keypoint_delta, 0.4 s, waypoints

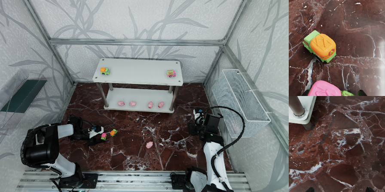R 296 755 385, -5 72 69, 100 0 7, 53. L -264 869 352, 78 60 16, 21 -1 -98, 49. Camera 894, 0 78 62, 100 0 0

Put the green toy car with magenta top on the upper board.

R500500500495500500504500500 L498469492505490507497504495
